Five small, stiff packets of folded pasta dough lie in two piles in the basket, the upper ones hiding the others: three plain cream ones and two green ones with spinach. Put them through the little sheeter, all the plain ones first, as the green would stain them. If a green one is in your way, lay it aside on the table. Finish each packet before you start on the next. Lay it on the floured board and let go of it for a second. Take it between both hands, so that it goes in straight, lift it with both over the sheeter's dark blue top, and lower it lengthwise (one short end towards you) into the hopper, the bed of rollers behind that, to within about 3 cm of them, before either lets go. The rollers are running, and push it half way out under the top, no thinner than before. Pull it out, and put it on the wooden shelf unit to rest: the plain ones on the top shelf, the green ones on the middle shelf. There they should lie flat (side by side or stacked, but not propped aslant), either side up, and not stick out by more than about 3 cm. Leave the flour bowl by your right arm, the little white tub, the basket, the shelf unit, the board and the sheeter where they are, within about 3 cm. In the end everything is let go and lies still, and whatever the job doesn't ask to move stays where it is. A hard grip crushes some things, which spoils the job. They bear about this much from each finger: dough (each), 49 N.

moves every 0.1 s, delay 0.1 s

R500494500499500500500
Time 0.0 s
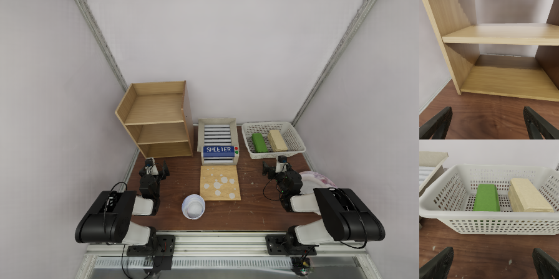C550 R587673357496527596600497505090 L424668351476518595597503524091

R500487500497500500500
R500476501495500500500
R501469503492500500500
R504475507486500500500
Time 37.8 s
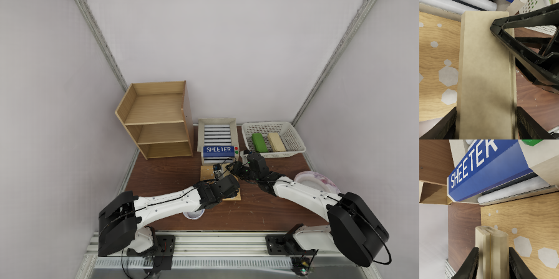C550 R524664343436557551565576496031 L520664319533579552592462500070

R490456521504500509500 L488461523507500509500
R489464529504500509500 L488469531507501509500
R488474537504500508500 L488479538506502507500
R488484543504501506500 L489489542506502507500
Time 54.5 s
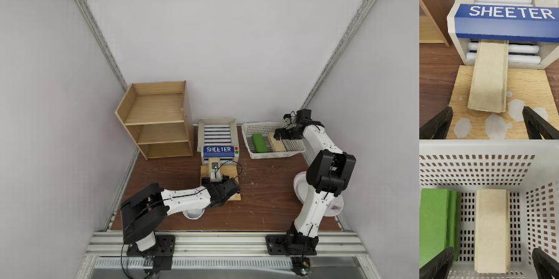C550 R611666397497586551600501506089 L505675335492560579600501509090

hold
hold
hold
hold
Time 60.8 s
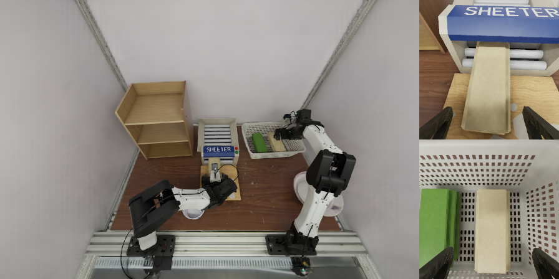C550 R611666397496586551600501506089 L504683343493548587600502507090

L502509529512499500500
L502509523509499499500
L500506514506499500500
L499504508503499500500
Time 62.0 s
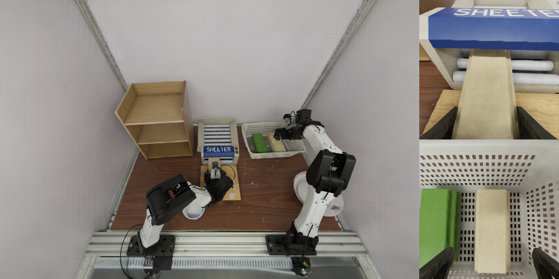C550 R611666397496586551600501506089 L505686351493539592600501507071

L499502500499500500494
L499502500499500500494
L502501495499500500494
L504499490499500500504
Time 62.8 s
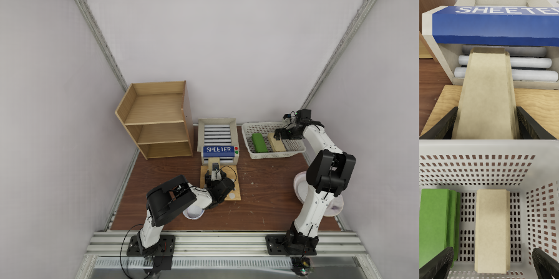C550 R611666397496586551600501506089 L506686347491538592600502509071

L514486473
L515483478
L515481482
L515480485
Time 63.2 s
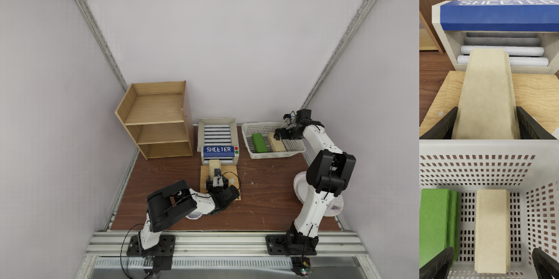C550 R611666397496586551600501506089 L508687339490540591599504510071

L514478487501502497500
L513476492503501496500
L513474492503500495500
L513472493504500495500
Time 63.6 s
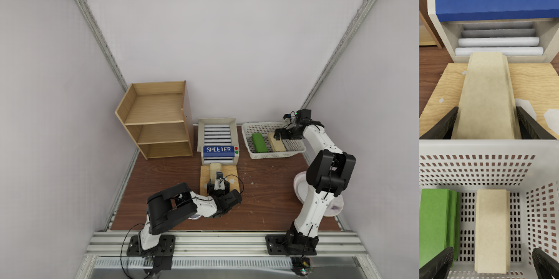C550 R611666397496586551600501506089 L509688336490543590599507507071

L514469493505499494500
L513468495506499494500
L512468497506499494500
L510468500506499494500
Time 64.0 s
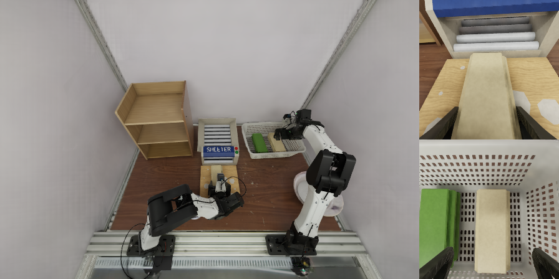C550 R611666397496586551600501506090 L510688333491544589599508506071

L509468502507499493500
L509468502507499494500
L509468502507499494500
L509468502507499493500
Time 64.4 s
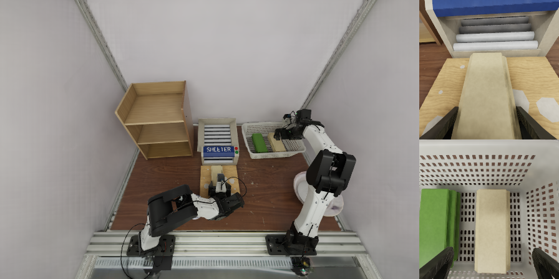C550 R611666397496586551600501506090 L510688333491544589599508506071

L508469503507498493500
L506473505506497494500
L503481506505497496500
L498491504504497499500
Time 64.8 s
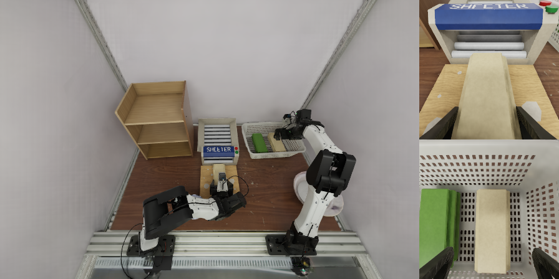C550 R611666397496586551600501506090 L514681333494541591600501506071

L495498502502498501500
L496501501
L498502500
L499502499
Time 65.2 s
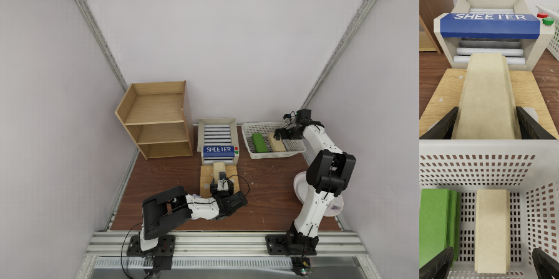C550 R611666397496586551600501506090 L513680333492539592600502507071

L499503499
L499503500
L499503500
L499503499
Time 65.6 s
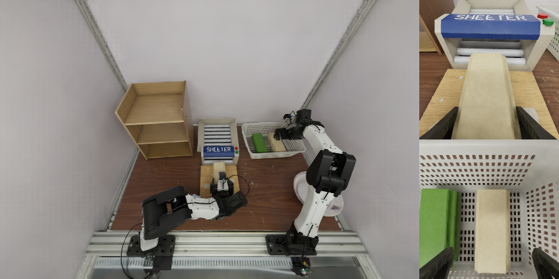C550 R611666397496586551600501506090 L513680333492539592600502508071

L499503499
L499503499
L499502500
hold
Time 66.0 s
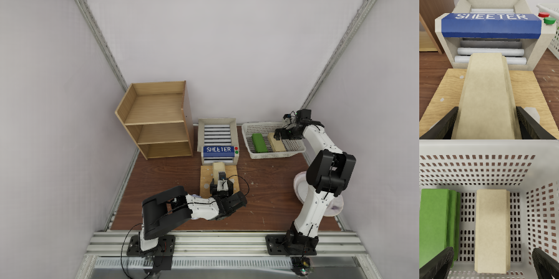C550 R611666397496586551600501506090 L513680333492539592600502508071

hold
hold
hold
hold
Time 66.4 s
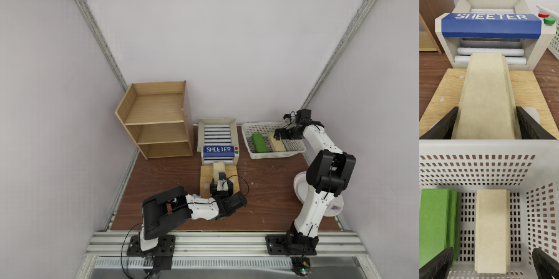C550 R611666397496586551600501506090 L513680333492539592600502508071

hold
hold
hold
hold
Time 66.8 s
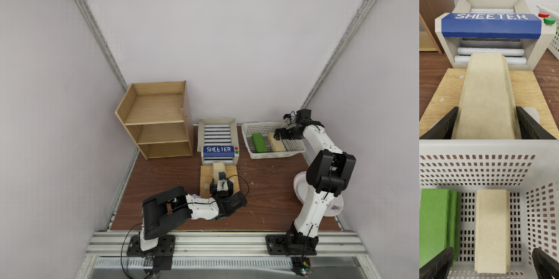C550 R611666397496586551600501506090 L513680333492539592600502508071

hold
hold
hold
hold
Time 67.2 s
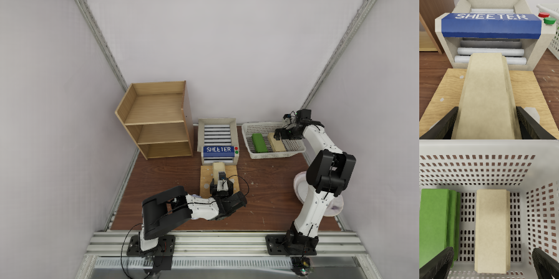C550 R611666397496586551600501506090 L513680333492539592600502508071

hold
hold
hold
hold
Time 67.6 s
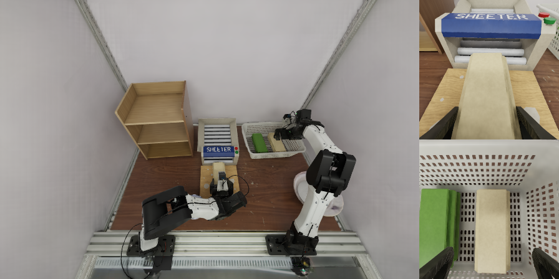C550 R611666397496586551600501506090 L513680333492539592600502508071

hold
hold
hold
hold
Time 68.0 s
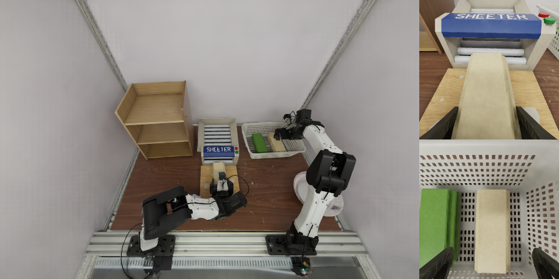C550 R611666397496586551600501506090 L513680333492539592600502508071

hold
hold
hold
hold
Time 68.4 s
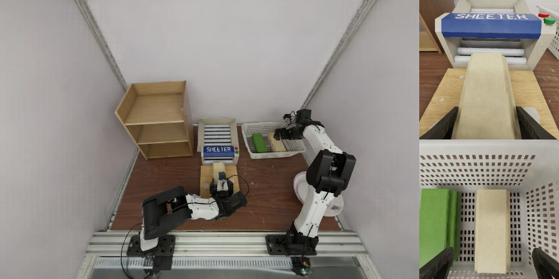C550 R611666397496586551600501506090 L513680333492539592600502508071

hold
hold
hold
hold
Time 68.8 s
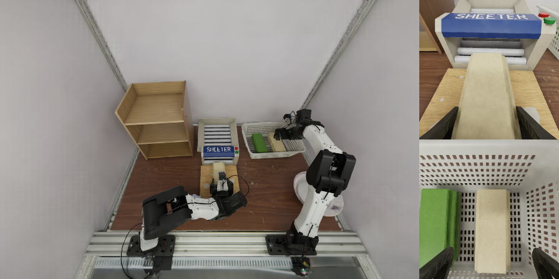C550 R611666397496586551600501506090 L513680333492539592600502508071

hold
hold
hold
hold
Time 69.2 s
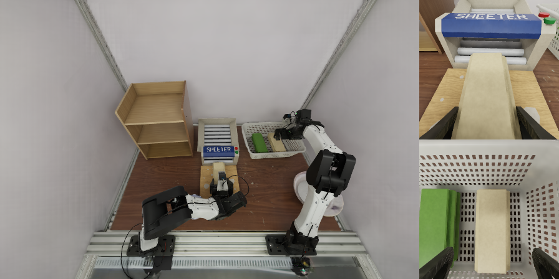C550 R611666397496586551600501506090 L513680333492539592600502508071

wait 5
L500494499
L499487499
L497476498499500500500
L496463498498500499500
L495447498498500497500
L496438498498500497500
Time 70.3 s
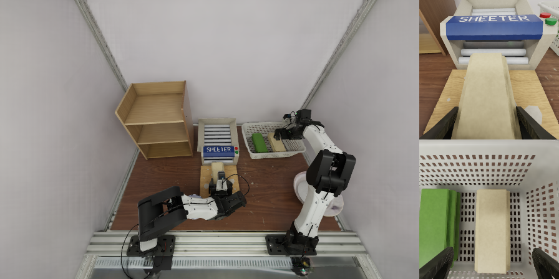C550 R611666397496586551600501506090 L511675332492541591600504507071

L491431499498500497500
L484429499496500499500
L472432501495499500500
L464434504495499501500
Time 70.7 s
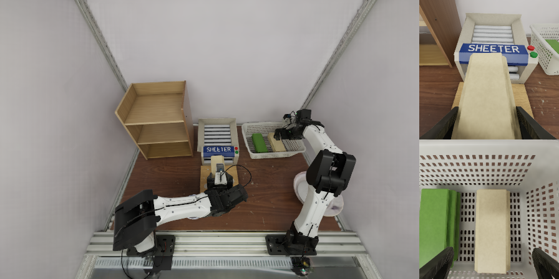C550 R611666397496586551600501506090 L508654332494543590600500507071

L459444505495499502500
L458451505495501503500
L462459505495502503500
L465462505495503502500
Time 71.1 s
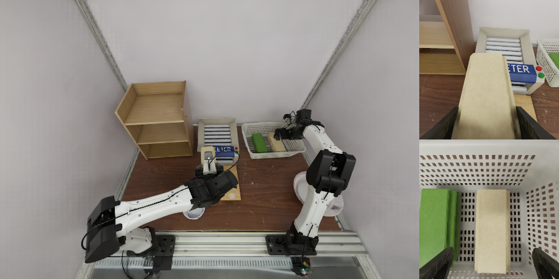C550 R611666397496586551600501506090 L495640335491546588599500510071

L467461505496503501500
L468459506497503500500
L469458506498504499500
L469457506498504498500
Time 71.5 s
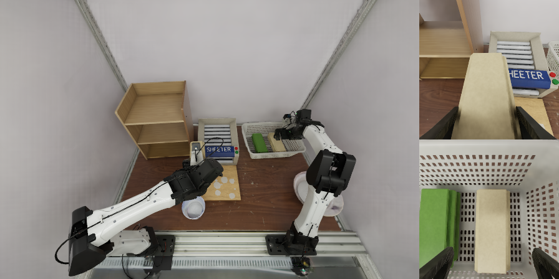C550 R611666397496586551600501506090 L483631337489549586599503511071

L470458506498504498500
L471457506498505497500
L471457506499505497500
L472457505499506497500
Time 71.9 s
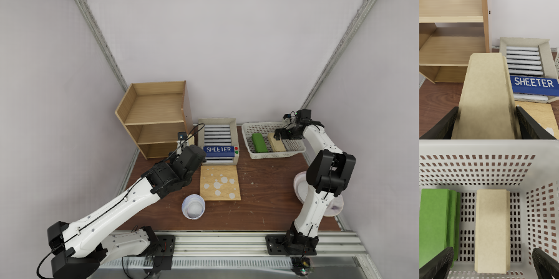C550 R611666397496586551600501506090 L472623340487552584599504512071

L473457504500506497500
L474456505500506496500
L475457506500507496500
L475457507501507496500
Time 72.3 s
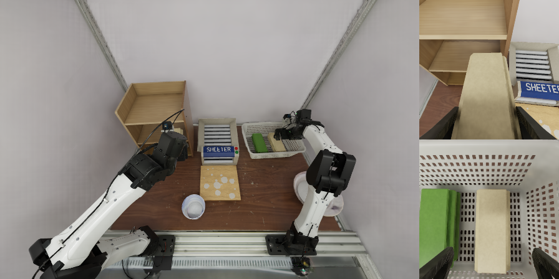C550 R611666397496586551600501506090 L458612343486555582599505514071

L482464508502508496500
L491473509502509496500
L499480510502509496500
L503482511503509496500
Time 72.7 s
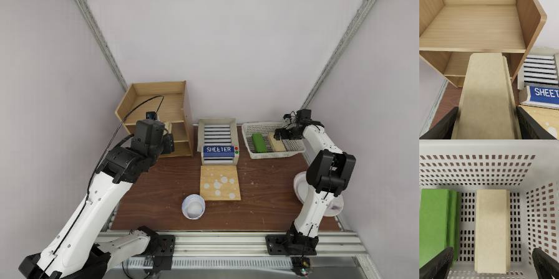C550 R611666397496586551600501506090 L449607344485558580599505514071

L506480511504508495500
L506478511506507495500
L506477512507506494500
L504477513508506494500
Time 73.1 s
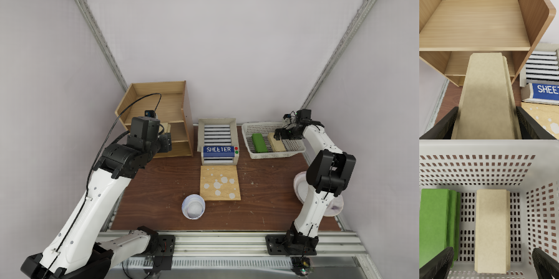C550 R611666397496586551600501506090 L447607345487560579599506512071

L504477514508506495500
L505476513508506495500
L509474512509506495500
L510474511510506494500
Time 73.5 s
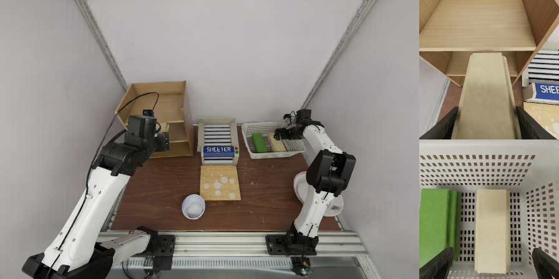C550 R611666397496586551600501506090 L445608346487561578599507512071

L510474510510505494500
L510475510510505494500
L510475510510505494500
L510475510510505494500
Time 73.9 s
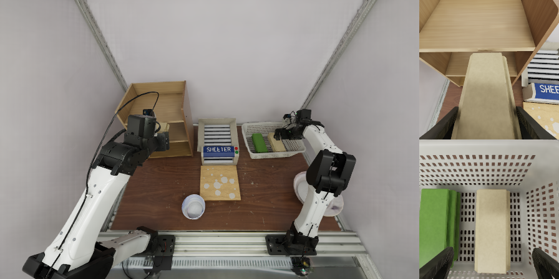C550 R611666397496586551600501506090 L445608346488562578599506511071

L509475509510504495500
L507479508509503496500
L505486507506502497500
L503493504503501499500
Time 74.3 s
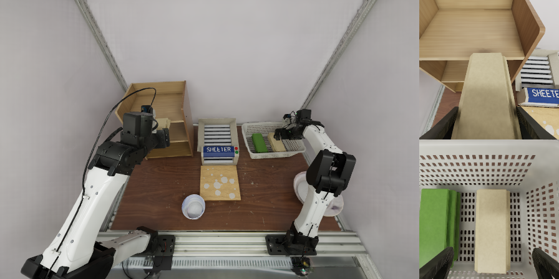C550 R611666397496586551600501506090 L447603348493557582600501508071

L501497501
hold
hold
hold
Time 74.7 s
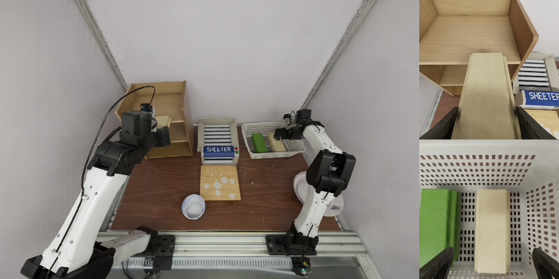C550 R611666397496586551600501506090 L448602349494555583600500507071

hold
hold
hold
hold
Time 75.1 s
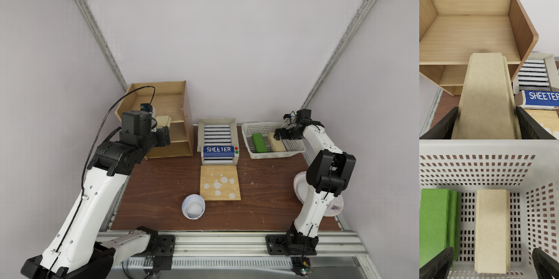C550 R611666397496586551600501506090 L448602349494555583600500507071

hold
L499501506
L498502511501499500500
L497502520502500500500
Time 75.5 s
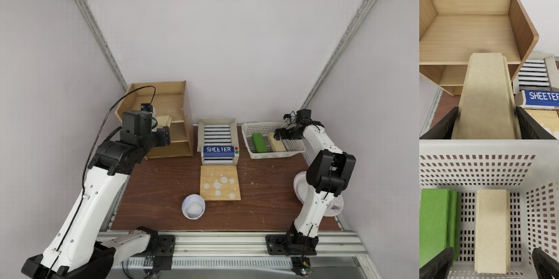C550 R611666397496586551600501506090 L448602350494556583600501507071

L496502527504500500500
L496502535505500500500
L499502540506501500500
L500501542506502499500
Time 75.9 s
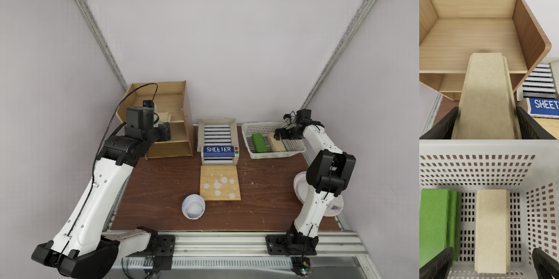C550 R611666397496586551600501506090 L446604359491554584600502510071

L500499543507502499500
L499495543509502499500
L499491543510503499500
L499489543511503498500
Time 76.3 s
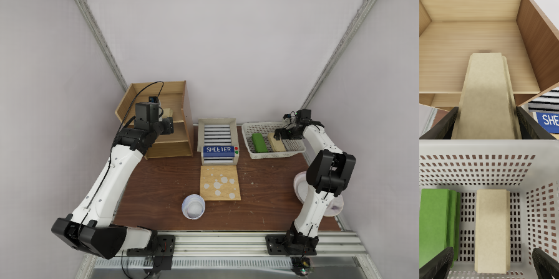C550 R611666397496586551600501506090 L445608372490552585599503510071

L499488543511503498500
L500489540510503498500
L501490535509503499500
L501489529508502499500
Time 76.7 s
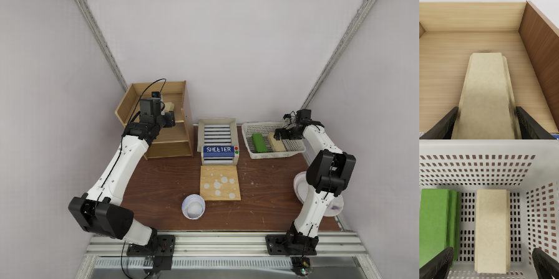C550 R611666397496586551600501506090 L444610385491548587600502509071

L501491522507502499500
L500492518507502498500
L500494514506502498500
L500494513505502498500
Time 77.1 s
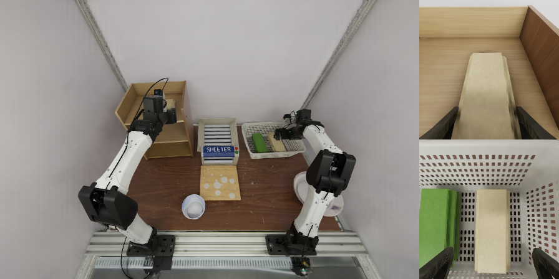C550 R611666397496586551600501506090 L444611391491545589600502509071

L501494510504502498500
L502495510504503498500
L501497509503502499500
L501499509503502499500
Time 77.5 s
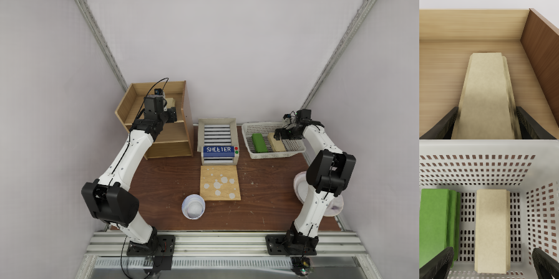C550 R611666397496586551600501506090 L444611393491544590600502509071

L501499508502502499500
L500499506502502498500
L500499504
L501499503
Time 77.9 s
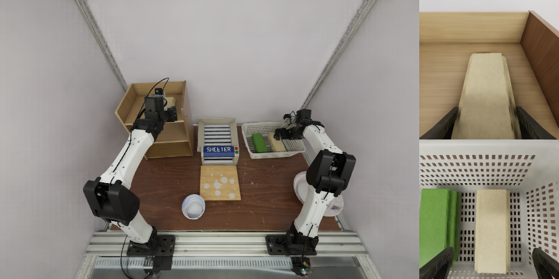C550 R611666397496586551600501506090 L444611395491542590600502509071

L501500503
L501499503
L501499502
hold
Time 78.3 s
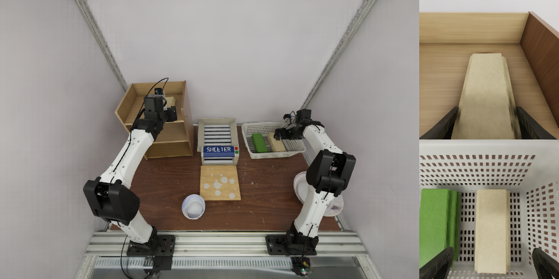C550 R611666397496586551600501506090 L444611395492542590600501508071

hold
hold
hold
hold
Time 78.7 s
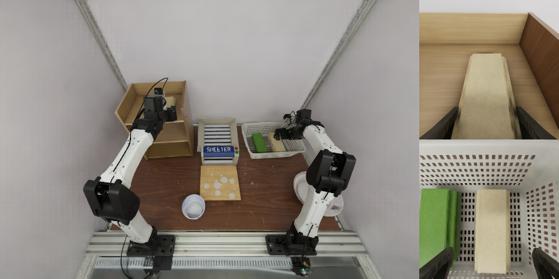C550 R611666397496586551600501506090 L444611395493542591600501508071

hold
hold
hold
hold
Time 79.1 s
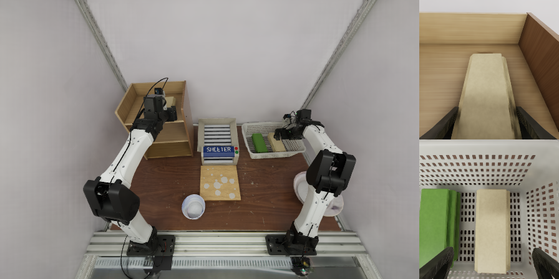C550 R611666397496586551600501506090 L444611395493542591600500507071

hold
hold
hold
hold
